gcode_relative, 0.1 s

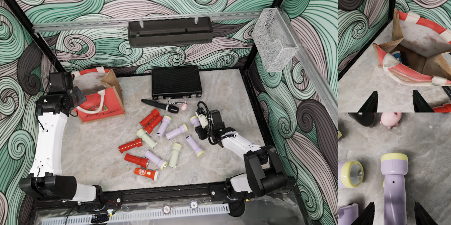R 318 -207 49, 54 23 -81, 39 -92 0, 54. L 379 358 302, 60 29 -75, 55 -82 13, 46. Camera -111 -27 979, 50 -2 -87, -7 -100 -2

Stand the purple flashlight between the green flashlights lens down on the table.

T1 G91 G1 X0.1 Y0.0 Z-3.7 A0.0 B0.0 C0.0 S54.5
T2 G91 G1 X0.0 Y0.0 Z0.0 A0.0 B0.0 C0.0 S46.0
